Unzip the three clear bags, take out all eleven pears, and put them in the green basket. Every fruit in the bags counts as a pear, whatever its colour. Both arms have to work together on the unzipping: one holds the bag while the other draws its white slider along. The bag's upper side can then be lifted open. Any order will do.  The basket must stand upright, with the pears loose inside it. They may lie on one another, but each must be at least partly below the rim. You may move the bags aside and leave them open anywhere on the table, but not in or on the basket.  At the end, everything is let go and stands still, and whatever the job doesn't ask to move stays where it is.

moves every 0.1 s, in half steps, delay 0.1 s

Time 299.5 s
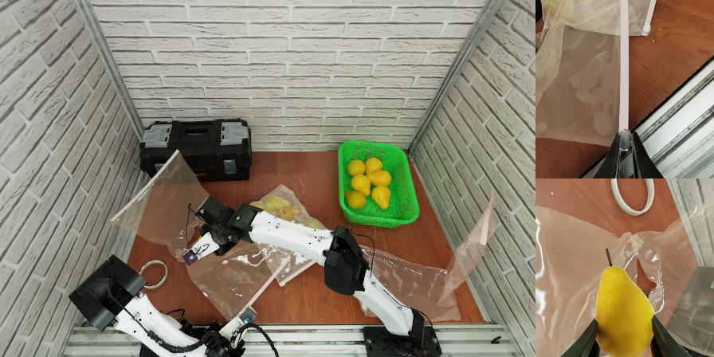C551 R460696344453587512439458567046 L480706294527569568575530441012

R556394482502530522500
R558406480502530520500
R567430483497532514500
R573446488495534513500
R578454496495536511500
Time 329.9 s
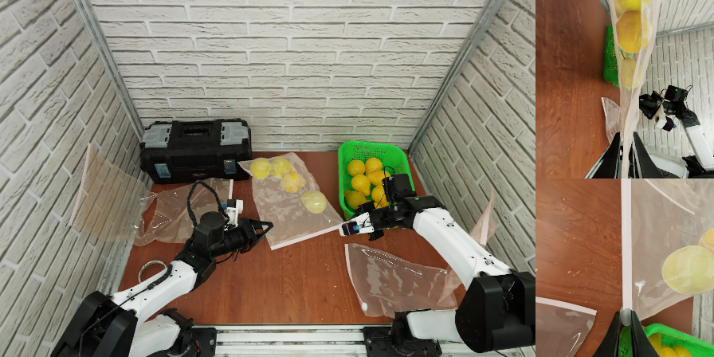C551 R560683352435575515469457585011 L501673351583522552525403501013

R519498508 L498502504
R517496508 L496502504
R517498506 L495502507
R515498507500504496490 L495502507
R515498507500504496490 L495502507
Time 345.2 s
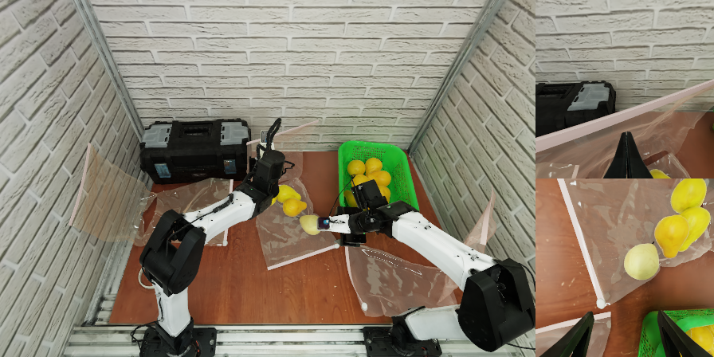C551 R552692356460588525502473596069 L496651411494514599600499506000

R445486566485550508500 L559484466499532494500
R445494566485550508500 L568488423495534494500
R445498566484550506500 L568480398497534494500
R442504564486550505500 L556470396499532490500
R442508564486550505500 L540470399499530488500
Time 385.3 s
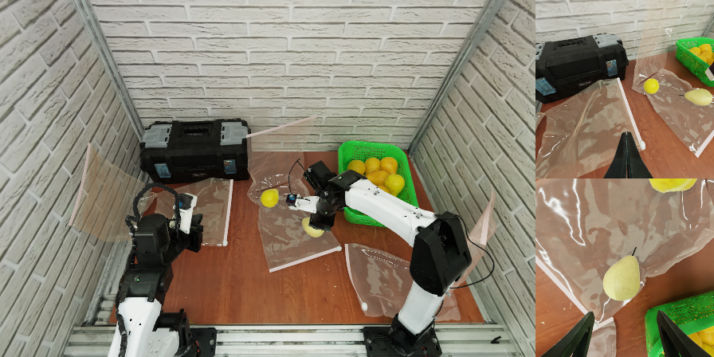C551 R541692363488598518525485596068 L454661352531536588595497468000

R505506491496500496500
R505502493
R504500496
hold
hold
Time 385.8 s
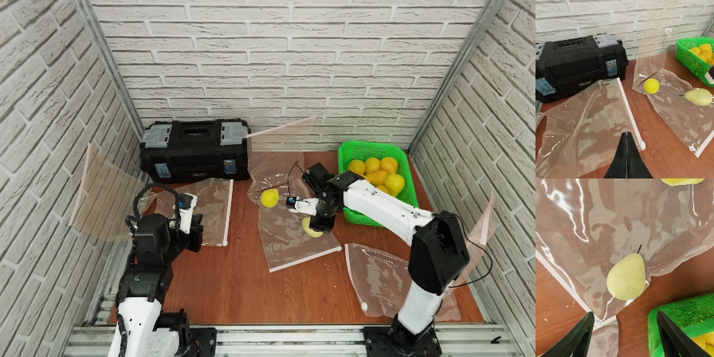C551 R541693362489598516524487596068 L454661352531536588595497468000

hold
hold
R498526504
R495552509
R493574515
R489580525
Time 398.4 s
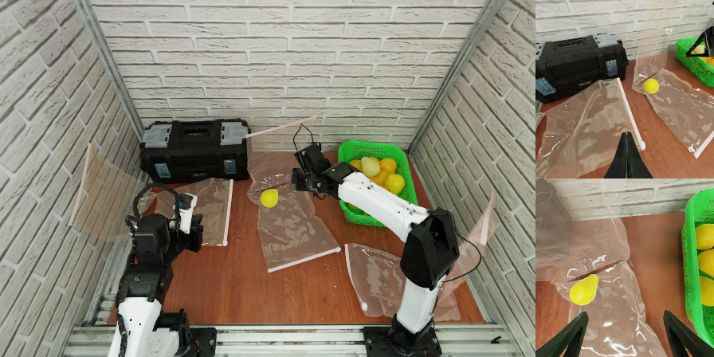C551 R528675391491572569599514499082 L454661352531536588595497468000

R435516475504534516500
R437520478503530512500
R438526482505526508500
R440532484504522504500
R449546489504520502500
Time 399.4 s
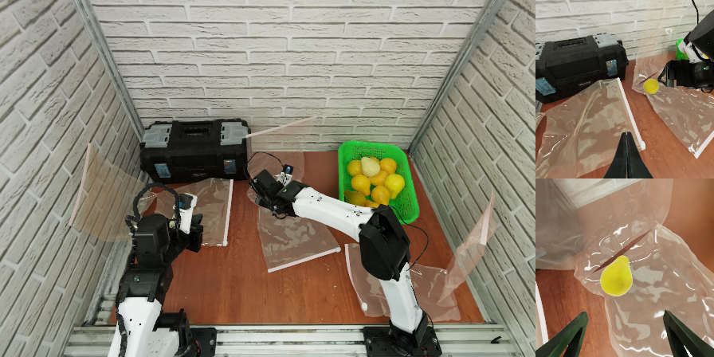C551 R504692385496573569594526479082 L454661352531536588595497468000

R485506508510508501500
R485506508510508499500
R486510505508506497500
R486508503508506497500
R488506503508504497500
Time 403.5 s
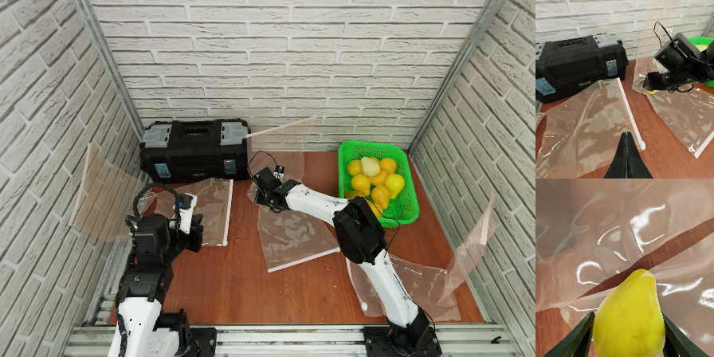C551 R499711400483577562595529490063 L454661352531536588595497468000

R504506496
R504506496
R504506496
R504504496
R504504496
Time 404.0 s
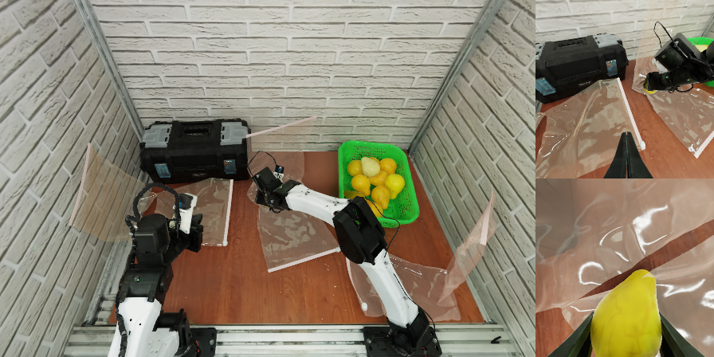C551 R499712400483577562595529491061 L454661352531536588595497468000

R504502498
R504500498498500498495
R504500500500500498495
R502500498500500498492
R502500498500500500492
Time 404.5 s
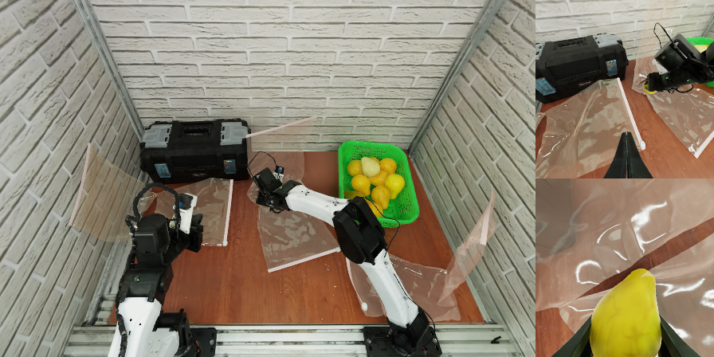C551 R499712400483577562595529491054 L454661352531536588595497468000

R502500500500500498492
R504498500500500498492
R502498500500500500492
R502498500500500500495
R502498498500500500495
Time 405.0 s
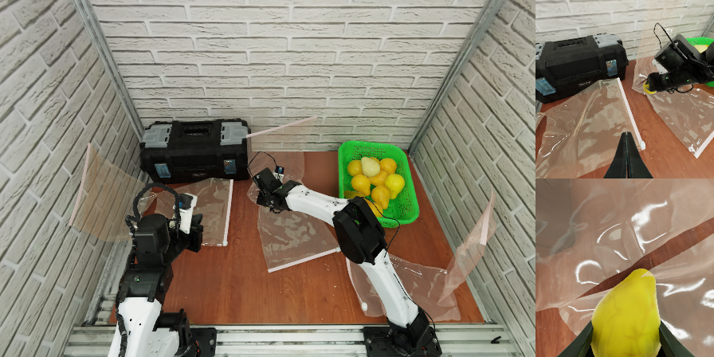C551 R499712400483577562595529491050 L454661352531536588595497468000

R505456485500500500506
R507412473
R512372463
R512338461
R501364472505502506500
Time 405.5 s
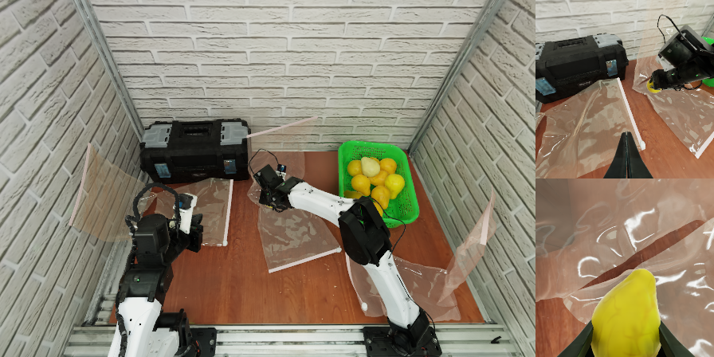C551 R502703395485579559596525490050 L454661352531536588595497468000

R494406484507502505500
R495452492
R498478496
R496478498
R492476503504502504500
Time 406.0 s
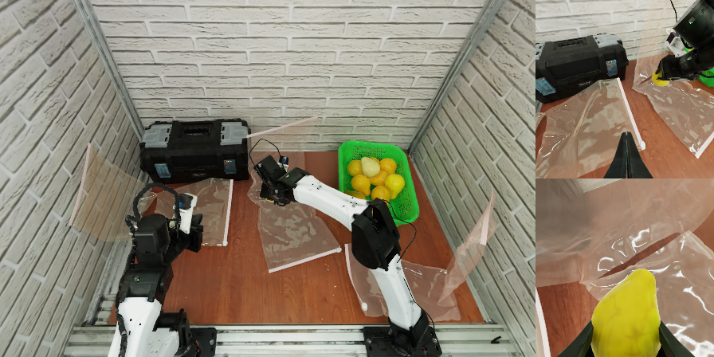C551 R503694393485579559596526490050 L454661352531536588595497468000

R490474503505502506500
R490476505505502506500
R494482505
R498490502
R498492502
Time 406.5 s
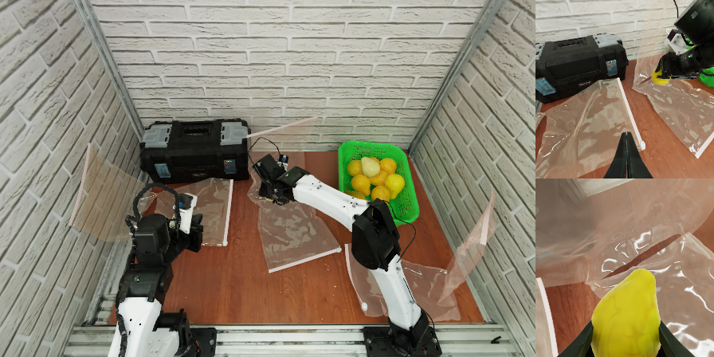C551 R502692394484578561596527489050 L454661352531536588595497468000

R498492502
R498492502
R500496500
hold
hold
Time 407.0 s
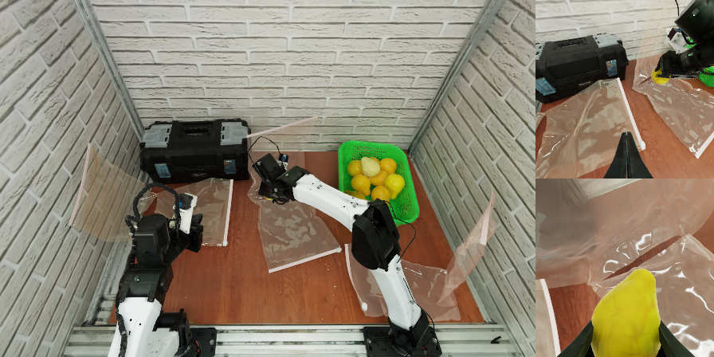C551 R501691394484578561595528489050 L454661352531536588595497468000

R527466487498504502500
R554432476496510504500
R587416469492516505500
R607418467490518505500
R616462474484522504500
R610504476478524502500
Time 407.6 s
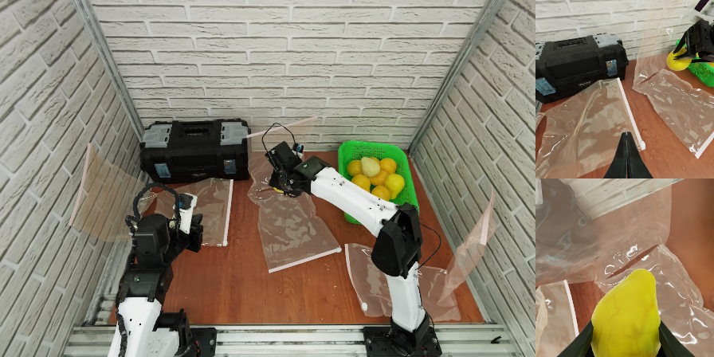C551 R515671390485575564592534482050 L454661352531536588595497468000

R596530478474522503500
R590540479474522505500
R590534481479520506500
R589526483481520508500
R587520485483518510500
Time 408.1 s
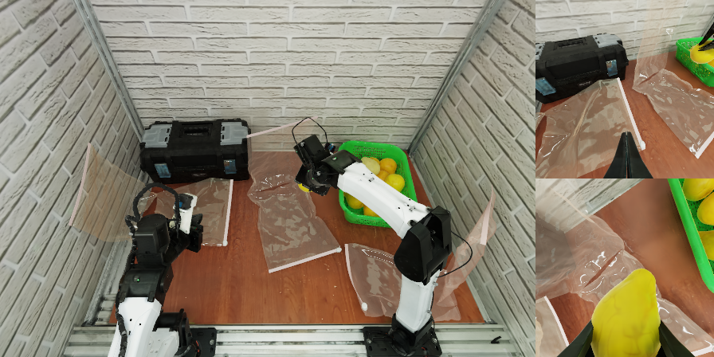C551 R535672389494581559587533464050 L454661352531536588595497468000

R585522485483518510500
R585526485483518510500
R585528483481518510500
R585528483481518510500
R583528483481516510500
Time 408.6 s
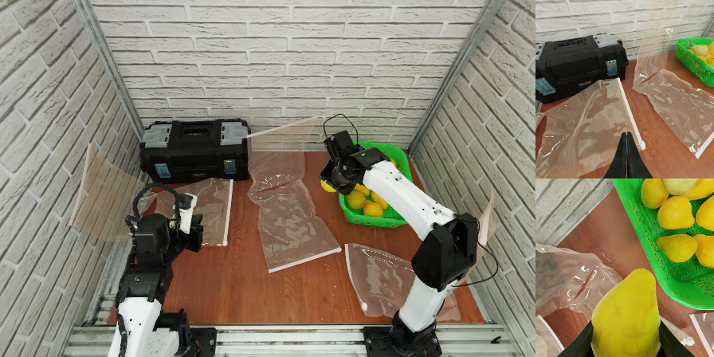C551 R554671389498583555579536450050 L454661352531536588595497468000

R583528481481516510500
R583528481481516510500
R583528481481516510500
R583526481481516510500
R582528479481514510500
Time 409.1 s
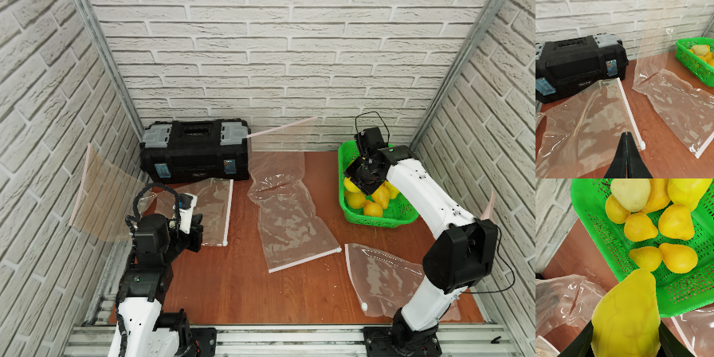C551 R573671389502586551568536436050 L454661352531536588595497468000

R580528478481512510500
R578526478481512512500
R578524480481512512500
R577522482481512512500
R575526490483514512500
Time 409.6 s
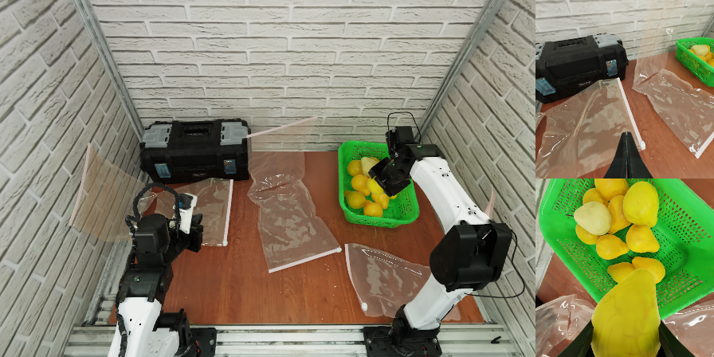C551 R592672387505590544556534424050 L454661352531536588595497468000

R574536498483514514500
R571552503481514514500
R548580513481506512500
R523596524485500510500
R507600531491494509500
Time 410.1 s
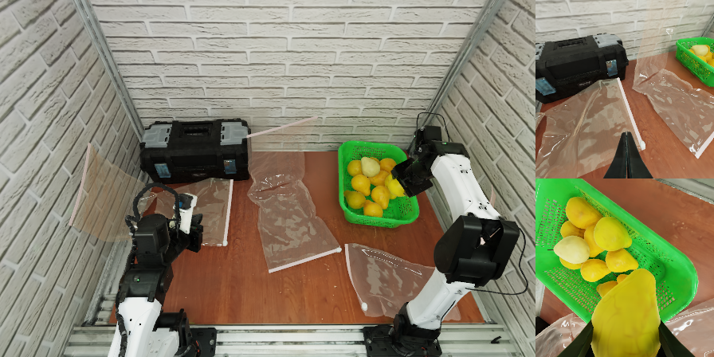C551 R607676388507592539545532417050 L454661352531536588595497468000

R499586528493494507500
R498582520493494507500
R496576517495494507500
R497574510495496507500
R497574506493496507500
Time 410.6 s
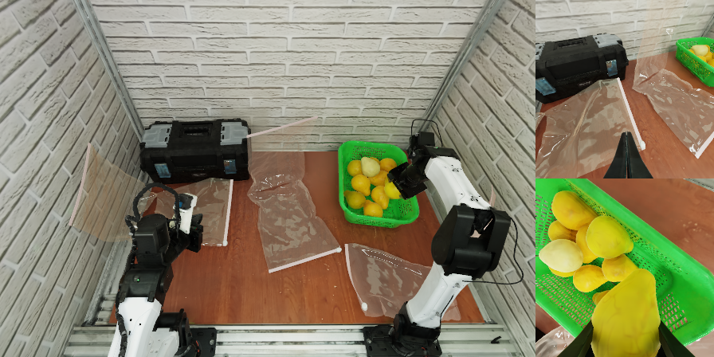C551 R607685392505592539546532417050 L454661352531536588595497468000

R496570504493496507500
R496566502493496507500
R494560501493496507500
R494558501492496505500
R496560498492496505500
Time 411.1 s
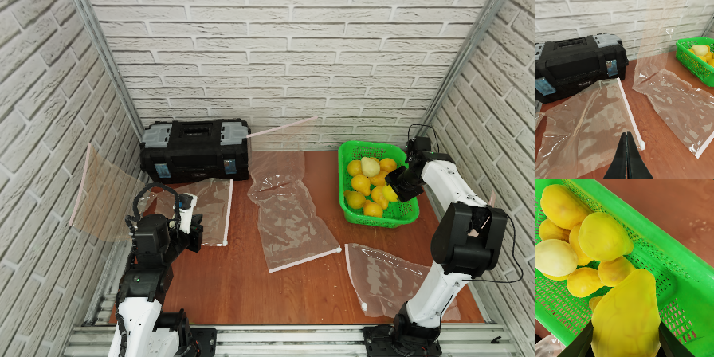C551 R607689393505592540546533418050 L454661352531536588595497468000

R496562496490496505500
R498564496490496505500
R498556496490496505500
R498552496490496505500
R498548496491496507500
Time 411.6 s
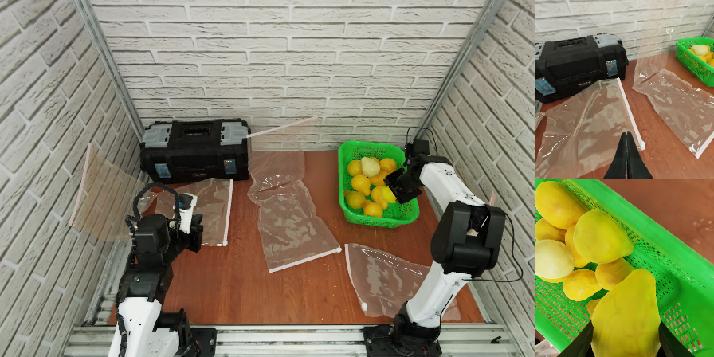C551 R607691393505591540546534418050 L454661352531536588595497468000

R497548494491496507500
R495548494491496507500
R493548493488496505500
R493542493490496505500
R495524494494498503500
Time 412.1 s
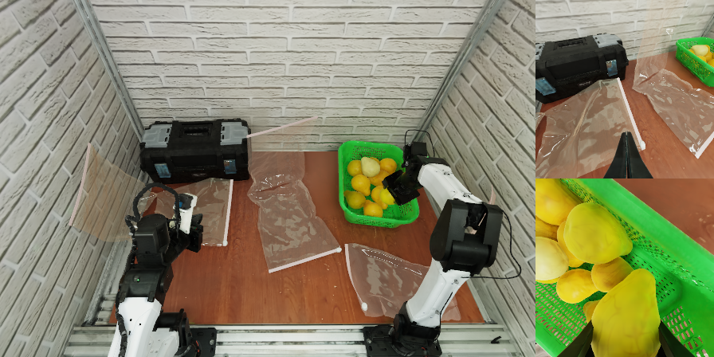C551 R606696393503593537546531417050 L454661352531536588595497468000

R498506498
R500496502
R502496502
hold
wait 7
R500496500500500500518
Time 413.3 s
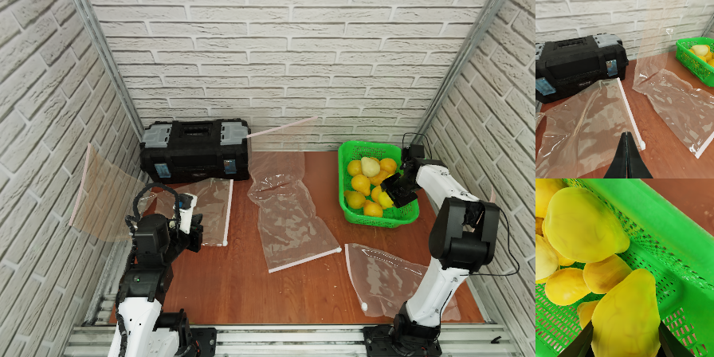C551 R606698392502593536547531417050 L454661352531536588595497468000

R500496500500500500519
R500498500500500500512
hold
hold
hold
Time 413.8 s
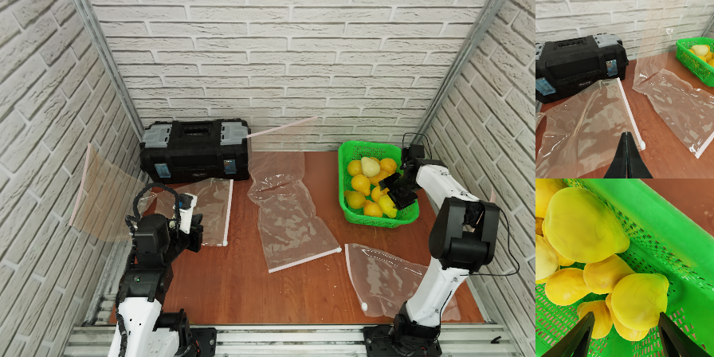C551 R606698392502593536547531417068 L454661352531536588595497468000

R501452486
R499406472
R498386458
R494384444
R484410441500492498500
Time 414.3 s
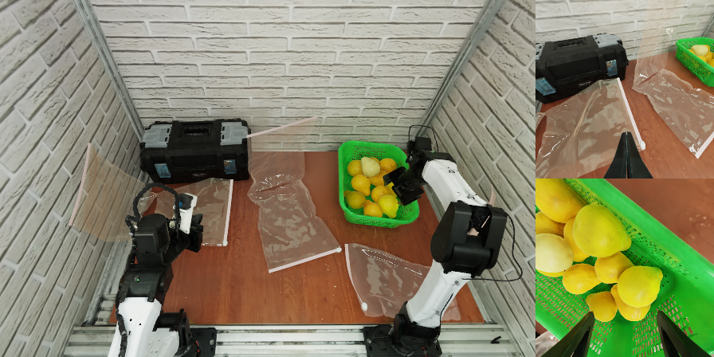C551 R606683390503592539547533418068 L454661352531536588595497468000

R476436446497486494500
R474460464503472488500
R478472478508462481500
R477480488511454475500
R479490496513452472500
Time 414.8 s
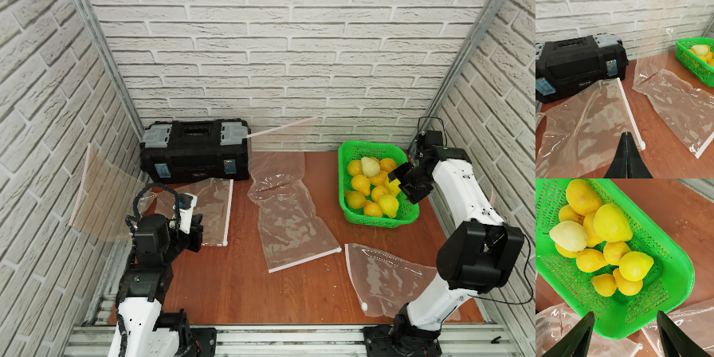C551 R603674383502591542560532427068 L454661352531536588595497468000

R481492506517450470500
R481490512519448470500
R480486516521448470500
R478484520523448469500
R476486523525448469500
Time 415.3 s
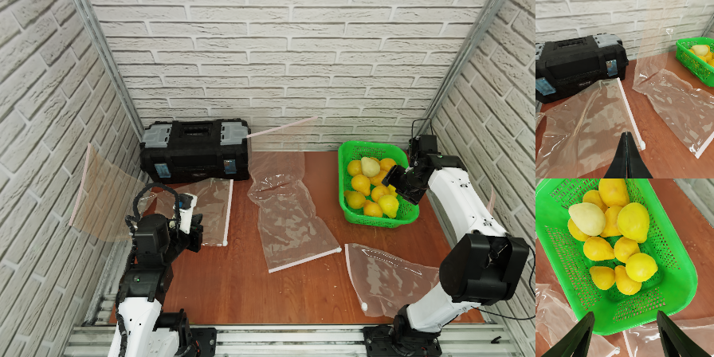C551 R598673382502587550583526451068 L454661352531536588595497468000

R476486523525448469500
R476486523523450471500
R478484522523454473500
R480484520520462478500
R480486518518466480500
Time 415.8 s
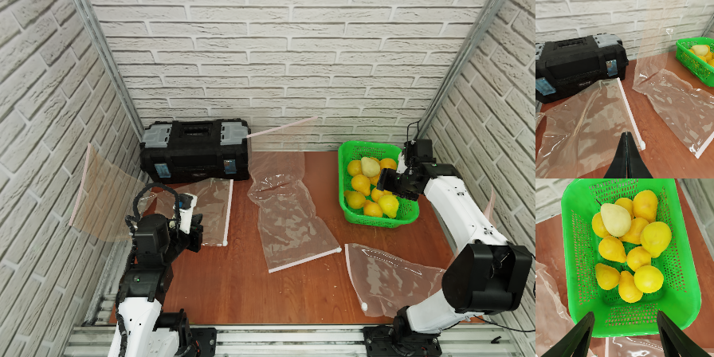C551 R595673384499581558597516480068 L454661352531536588595497468000

R480486518518466482500
R479488514518466482500
R477488512518466484500
R479488512515474488500
R483488512513484493500
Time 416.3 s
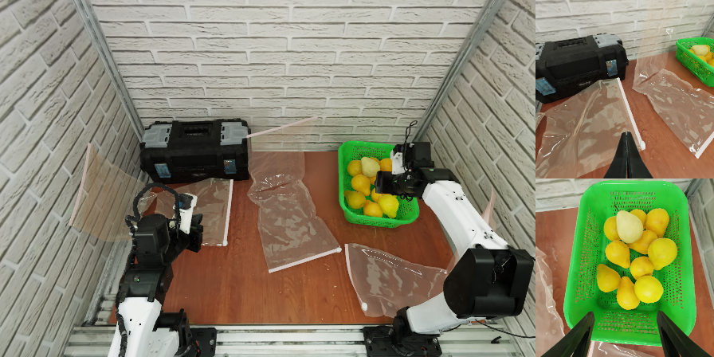C551 R593672385497578563600506497068 L454661352531536588595497468000

R485490510510490497500
R486492505508494499500
R488494503506494501500
R488494503506496501500
R490494503506496501500
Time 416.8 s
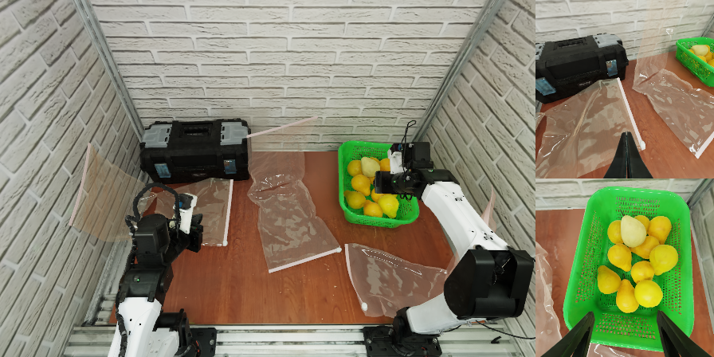C551 R592672386496577564600504501068 L454661352531536588595497468000

R492496503
R496498502
hold
hold
hold
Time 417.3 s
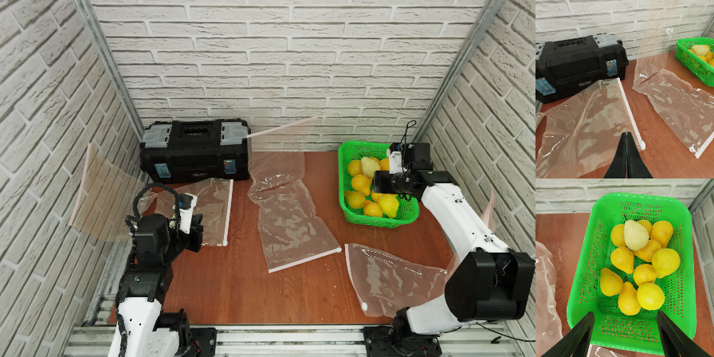C551 R591671386495575566600505502068 L454661352531536588595497468000

hold
L500500500500500500540
L500500500500500500540
L500498500500500500540
L500500500500500500530
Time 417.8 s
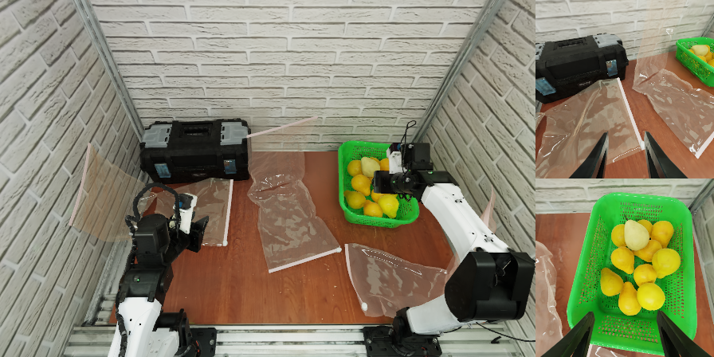C551 R591671386495575566600505502068 L454661352531536588595497468047

L500500500500500500521
L500500500500500500507
hold
hold
hold
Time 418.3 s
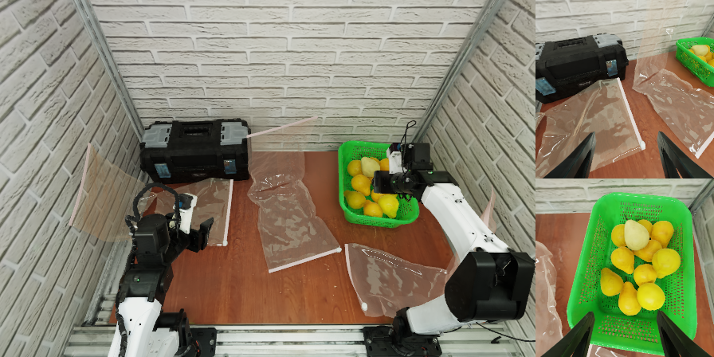C551 R591671386495575566600505502068 L454661352531536588595497468068

hold
hold
hold
hold
hold
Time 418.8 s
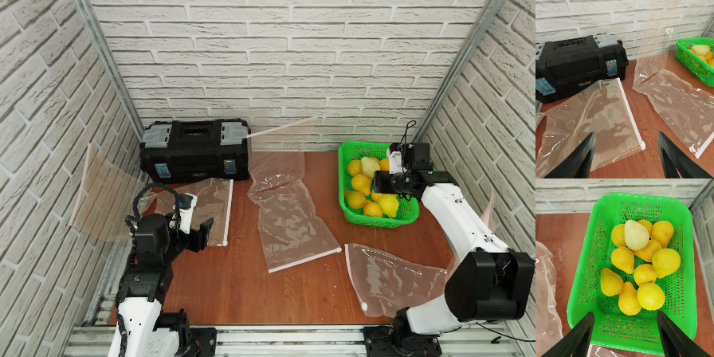C551 R591671386495575566600505502068 L454661352531536588595497468068

hold
hold
hold
hold
hold
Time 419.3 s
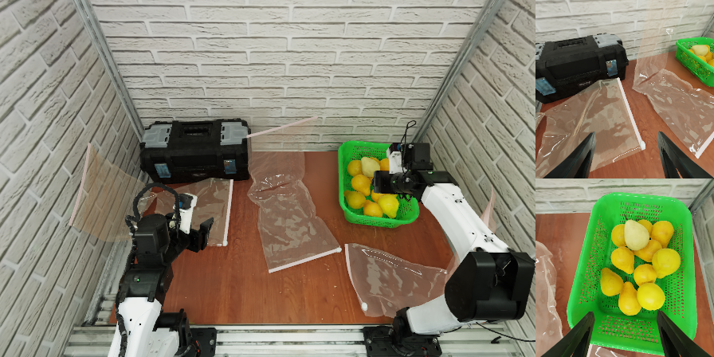C551 R591671386495575566600505502068 L454661352531536588595497468068

done
